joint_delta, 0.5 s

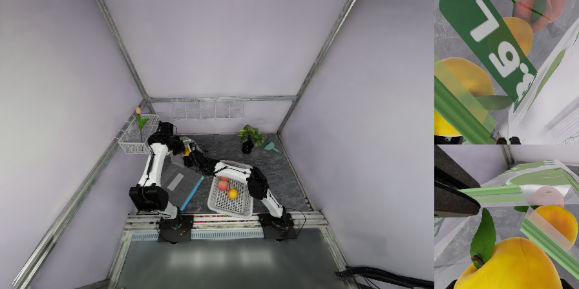R joints 62 131 113 -9 15 28, 352 247 198, 65 62 -43, 54 -78 -32, 71. L joints 1 90 96 -66 14 -109, 378 271 267, 48 -25 -84, 85 34 39, 1. Camera -115 66 884, 64 -2 -77, -2 -100 0

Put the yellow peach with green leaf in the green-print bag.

R502501504510512502481 L500500500500500500499
